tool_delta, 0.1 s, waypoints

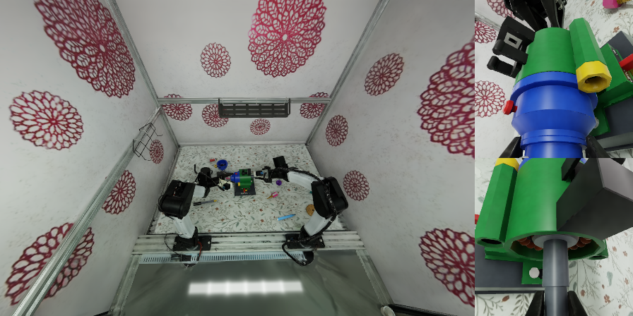R 128 772 497, -78 59 23, -5 -42 91, 18. L -39 770 483, 89 24 39, 3 82 -57, 52. Camera 878, 0 76 65, 100 0 0

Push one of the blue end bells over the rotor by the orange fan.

R500500500500500500540 L504499507500501500539
